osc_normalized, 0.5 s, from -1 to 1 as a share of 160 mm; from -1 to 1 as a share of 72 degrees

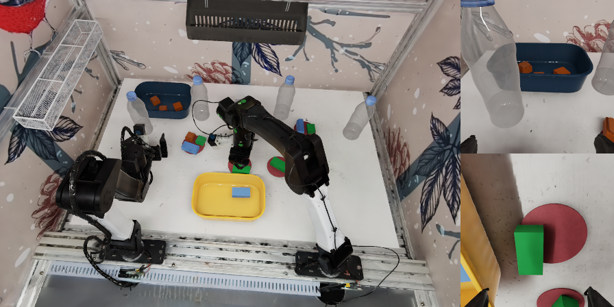R 329 -18 90, -4 -4 -100, 99 -13 -3, 77. L 372 315 116, 97 9 -22, 9 -100 -2, 91. Camera -192 -7 946, 53 3 -85, 7 -100 1

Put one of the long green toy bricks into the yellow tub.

[0.022, 0.010, -0.024, 0.004, 0.002, 0.014, -0.70, 0.000, 0.000, 0.000, 0.000, 0.000, 0.000, -1.00]
